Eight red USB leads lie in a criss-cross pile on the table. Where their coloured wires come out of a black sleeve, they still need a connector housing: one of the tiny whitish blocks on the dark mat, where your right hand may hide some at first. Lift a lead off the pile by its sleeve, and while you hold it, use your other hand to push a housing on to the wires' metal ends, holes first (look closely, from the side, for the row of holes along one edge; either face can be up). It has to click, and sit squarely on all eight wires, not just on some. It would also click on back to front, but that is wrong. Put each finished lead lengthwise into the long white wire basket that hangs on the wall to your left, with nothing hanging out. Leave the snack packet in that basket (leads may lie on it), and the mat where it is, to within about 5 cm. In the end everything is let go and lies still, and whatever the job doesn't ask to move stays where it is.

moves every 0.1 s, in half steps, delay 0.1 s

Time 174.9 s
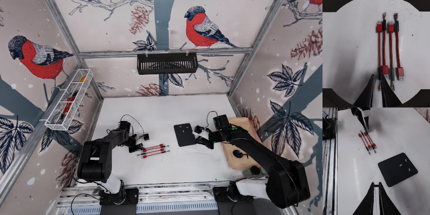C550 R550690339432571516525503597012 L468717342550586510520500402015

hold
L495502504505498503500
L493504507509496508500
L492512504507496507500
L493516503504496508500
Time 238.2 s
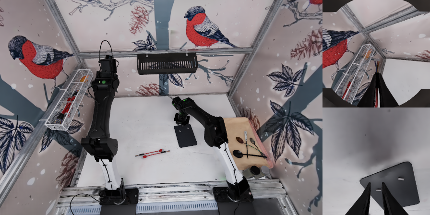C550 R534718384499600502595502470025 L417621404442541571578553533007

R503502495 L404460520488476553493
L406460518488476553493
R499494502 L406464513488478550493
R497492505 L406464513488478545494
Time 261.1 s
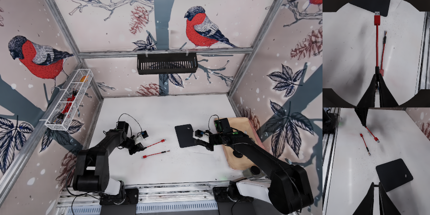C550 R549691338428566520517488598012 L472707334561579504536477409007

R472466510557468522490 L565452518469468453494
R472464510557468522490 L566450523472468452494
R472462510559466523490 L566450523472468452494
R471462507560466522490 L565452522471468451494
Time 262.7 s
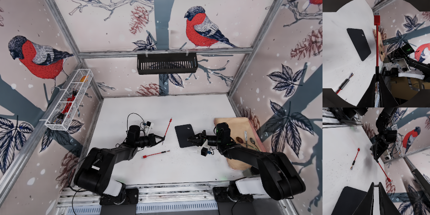C550 R537683339402517514492412547012 L504690344593525525531408476007

R478468493560468519490 L543434536484462455493
R480468491560468519490 L540434537484460455493
R484472492548476515490 L523446530492470466493
R476470493544478513490 L516452526491472467493
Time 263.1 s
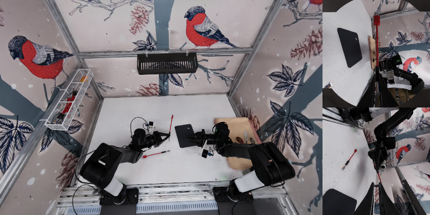C550 R536682339400507504494403525012 L512685347592514537518402492007

R467470495540480513490 L513456523491472470493
R470474499532484510490 L512464518495478475493
R471482500524490507490 L509470511499484480493
R474484502517494504490 L501472513503486485493
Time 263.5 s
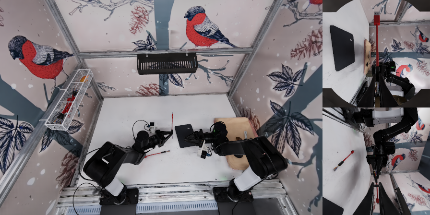C550 R532680337400502496498401510012 L515682349589508545508400501007

R473488504512496503490 L500474510503490488493
R473492508509498504490 L503476507505492489493
R476494510508500503490 L504476505507494490493
R478494511506502502490 L502478504508496491493
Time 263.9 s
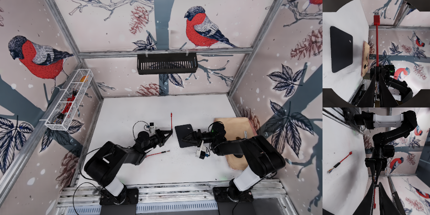C550 R529679336400501492498400505012 L515681350587506549505400504007

R477492513506502502490 L503478502510496492493
R481492514 L501478503512498493493
R485494514 L502478501512498493493
R491496513 L502482501509498494493
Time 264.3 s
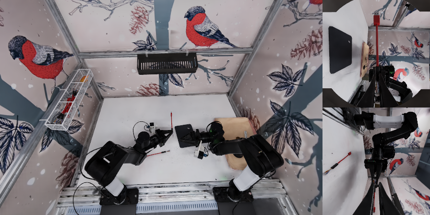C550 R527678336400501492499400504012 L515680351586504550503400504007

R491498513 L500486500507500497493
R492498512 L501492498
R492498512
R493498510
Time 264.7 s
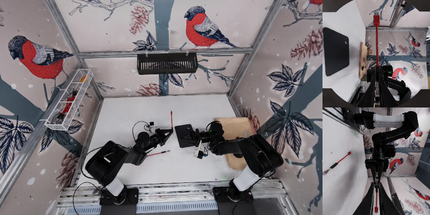C550 R526678337400501492499400504012 L515679351586501551501400501007

R495496507
R498498503
hold
hold
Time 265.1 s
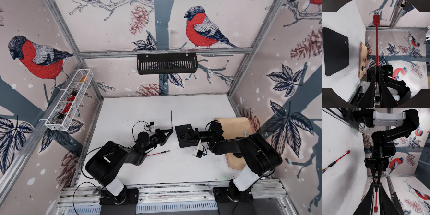C550 R526678338400501493499400503012 L515678351586501551501400500007

hold
hold
hold
hold
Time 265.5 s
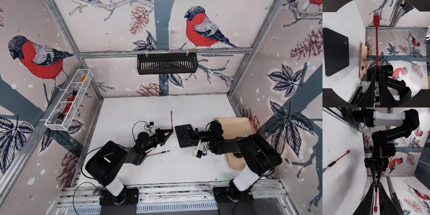C550 R526678338400501493499400503012 L515679351586501551501400500007

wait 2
R493500500
R486500500
R476500500
R473500504499502502490
R474502506
R478500507
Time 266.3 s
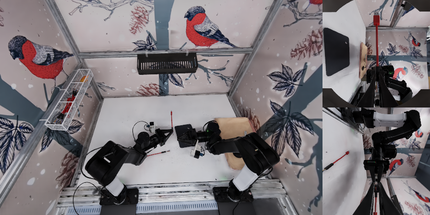C550 R522679337400501492499400502012 L515679351586502551502400500007

R482498509
R484496509
R484498509
R487498508
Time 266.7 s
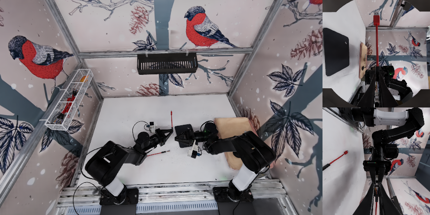C550 R519679338400500492500400501012 L515678351586502551502400500007

R490498510
R494498508
R497500508
R499500504496504499490
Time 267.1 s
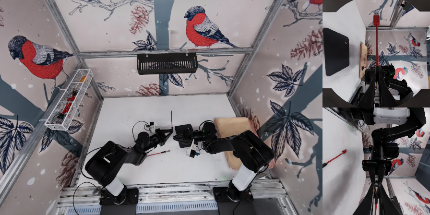C550 R517679339400500493500400501012 L515678351586502551502400500007

hold
hold
hold
hold
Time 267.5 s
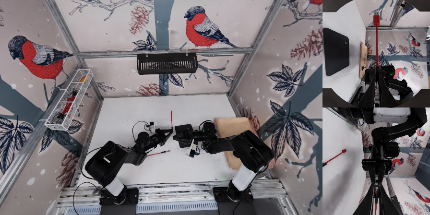C550 R517679339400500494500400501012 L515678351586502551502400500007

hold
hold
hold
hold
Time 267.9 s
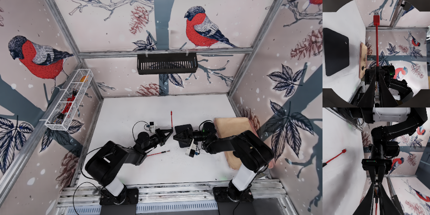C550 R517679339400500494500400502012 L515678351586502551502400500007

R498500499
R501500503502502501490
R500500507502506501490
R499500512502508501490
R500500514502510501490
R500500510503506499490
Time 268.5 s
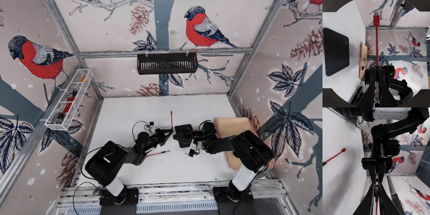C550 R517679340400500497500400503012 L515678351586502551502400500007

R502500508
R501500506
R501500506
R501500506
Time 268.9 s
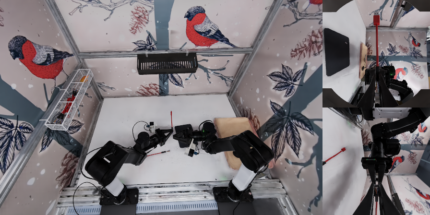C550 R517679341400500497500400503012 L515679351586502551502400501007

R501500506
R501500506
R501498506
R501500506
R501498506
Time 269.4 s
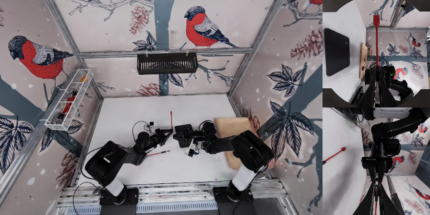C550 R517679341400500497500400502012 L515679351586502551502400501007

R501498506
R501498506
R501498503
R505496518499510502490 L507500486500508500493
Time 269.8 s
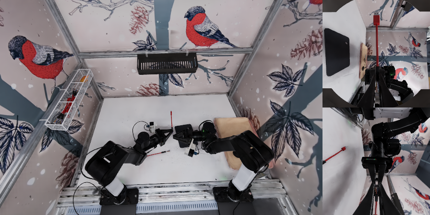C550 R517679341400501498499400502012 L515679351586502551502400501007

R507494532501516503490 L514502473500514500493
R511494544501522503490 L521506459500520500493
R515492556501526503490 L527508446499526502493
R519490568502534504490 L533510433497534501493
R521488582502540504490 L540512421497540501493
R521488582502540504490 L538512422497540501493
R522488581502540504490 L538512422497540501493
R522488581502540504490 L538512422497540501493
R522488581502540504490 L538512422497540501493
R518490563501530503490 L529510440497530501493
R513492548501524503490 L523508453499524502493
R510494538501518503490 L519506462499520502493
R510494538501518503490 L519506462499518502493
R507496529501514503490 L514504469500516500493
R506496523499512502490 L511504476500512500493
R503498517499508502490 L508502481500510500493
R502498511499506502490 L506502487500506500493
R501500506499504502490 L504502491500504500493
R500500500499500502490 L502500497500502500493
R498500496499498502490 L499500502500500500493
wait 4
R501500498500500500515
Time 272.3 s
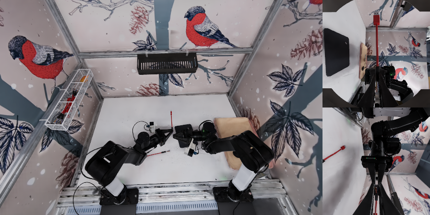C550 R517679341400500499500400502012 L515679351586502551502400500007

R501502498500500500515
R501502498500500500512
R502502494
R500504493
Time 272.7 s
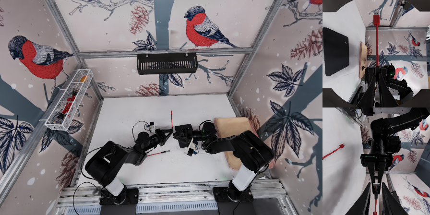C550 R517678342400500501500400501025 L515678351586501551501400500007

R500504493
R501506491
R500504493
R512504493
R525504495
R547504495 L494498505501498503493
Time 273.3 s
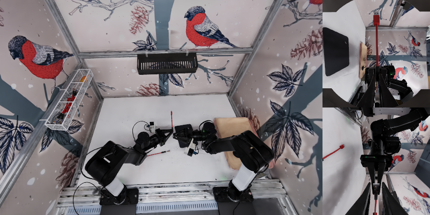C550 R517679342400500500500400501025 L515678351586501551501400500007

R564500498 L487496508502496508493
R562492494 L471488514504494519493
R550482491505494503500 L454478525507492529493
R526480491503494502500 L439474533507488539493
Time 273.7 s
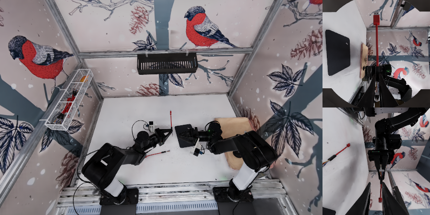C550 R527681343400501503499400505025 L513676352585504552505400499007

R511484495499496502500 L431484533503488548493
R499490509486500500500 L426502527498490557493
R493492524475506498500 L422514522493492560493
R491496542463510497500 L419520515489492563493
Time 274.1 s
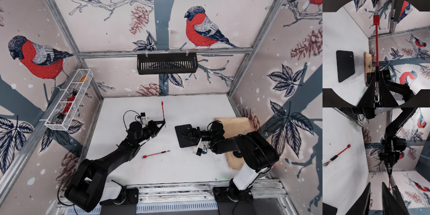C550 R529681343400501501499400508025 L502665358579513560524403490007

R488500557455514496500 L419520508487494561493
R488508564448518494500 L418516503487494561493
R487518566442520492500 L415510500488494560493
R488522564440522493500 L411506495488494560493
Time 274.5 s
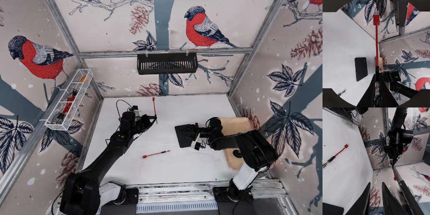C550 R527680350400503506499404526025 L490661363569533565549413492007

R488522564440522493500 L408504493488494560493
R487524561440524493500 L407502487488494560493
R488524560442522492500 L406500485487494559493
R488526557442524492500 L406500482485494558493
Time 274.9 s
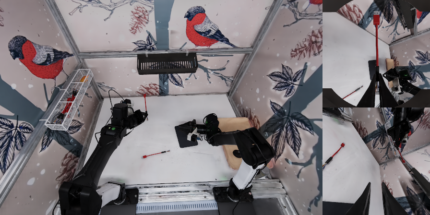C550 R526683359401509514500414551025 L477655364555549568570429495007

R489526555441524494500 L404500481484494559493
R490528551441524494500 L405506479482494558493
R491528552441524494500 L405508476478494557493
R492528550442524492500 L404508474478496557493
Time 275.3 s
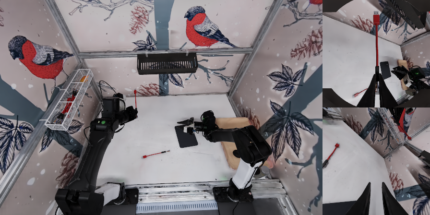C550 R525687366404516521504431572025 L464648363538561570586449498007

R493528549444526493500 L404502471476496556493
R494530544444526493500 L404500466476496556493
R495532543444526493500 L407500463476496554493
R496532541444526493500 L407498459476496554493
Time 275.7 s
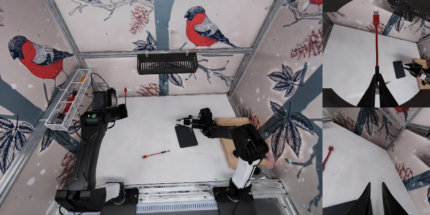C550 R524690373407525527512452587025 L450643361519571568596472502007

R497530539444528493500 L406498457473496554493
R499530538445528492500 L408494454473496554493
R498532535447530493500 L409492452471498553493
R502532533447530493500 L410494448471498550493
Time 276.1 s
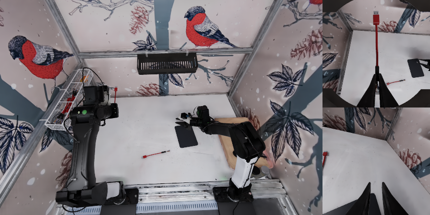C550 R524695379412535531523475594025 L438637357500576565600496505007

R502534528447530493500 L411492446471498550493
R505532528448530491500 L413490443469498549493
R504530527451532491500 L417488441469498549493
R506530523451532491500 L416486438467498548493
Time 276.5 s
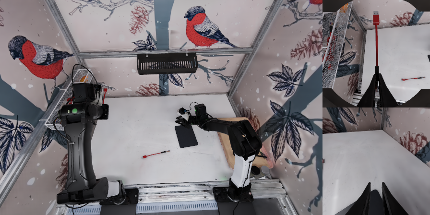C550 R525699384418546533536497593025 L426632351481578559598520505007

R505530521451534491500 L417486436467498548493
R509530518451534491500 L420484436466498547493
R510530517452534489500 L421484434466498547493
R513528513453536487500 L424482434464498546493
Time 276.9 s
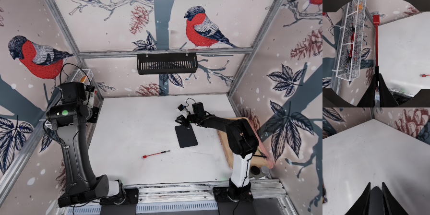C550 R526703387425557534551517585025 L414626343462576553591542503007

R512528511453536487500 L426482430462498545493
R515528506455536488500 L429478430464498543493
R517528504456538487500 L432478429465500541493
R521526502457538485500 L430482436470500533493
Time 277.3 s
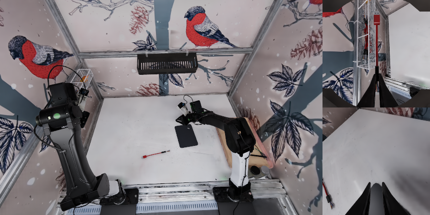C550 R528707389434568532565531569025 L403621334446572543579561497007

R519524501457538485500 L430484443475500526494
R522520500460540485500 L428490460483500515494
R524520497459540482500 L429496480488504507494
R526518494459540482500 L430502496493506500494
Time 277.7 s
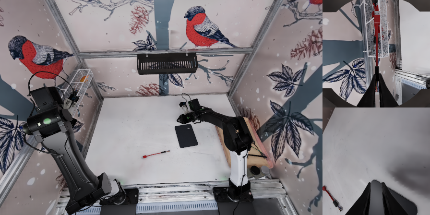C550 R531710390444578529579538548025 L392619324436569533572569493007

R526516491460542480500 L429510508495508494493
R529512486463542480500 L434518515494508491493
R531512483461542479500 L437522518497508491493
R533508479464542478500 L451532525494508491493
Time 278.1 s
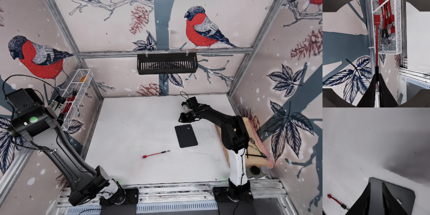C550 R534712390456587524589539524025 L380619322437571531573568492007

R535506480465544476500 L465540530493506493493
R537506474466544475500 L478540543489506495493
R538506473466544472500 L484544552487504494493
R542506470467544470500 L487538566487500494493
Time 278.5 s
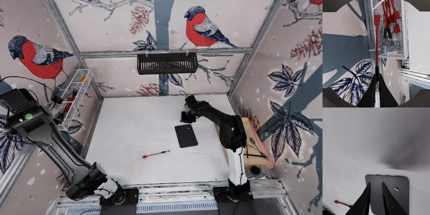C550 R539712388469593518595532498025 L376622326439573530574567488007

R546506468468544469500 L485528572489498495493
R548504465471544468500 L487520569498492489493
R546504464472542466500 L491524556504490483493
R536502469479530474500 L496528531501488484493
